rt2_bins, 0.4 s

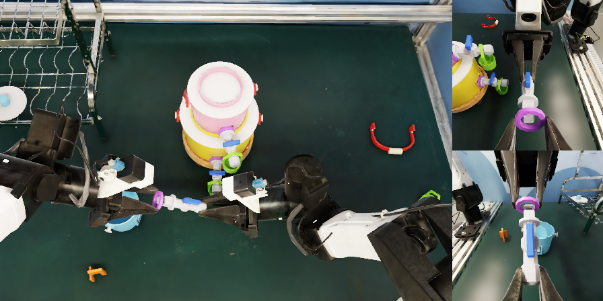R 232 -3 134, 0 99 -14, 100 0 -2, 18. L 232 90 183, -2 -86 -52, -100 1 2, 31. Camera -4 4 866, 43 -6 -90, -3 -100 5

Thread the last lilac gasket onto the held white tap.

0 127 128 128 128 128 129 241 128 120 124 128 128 128 207
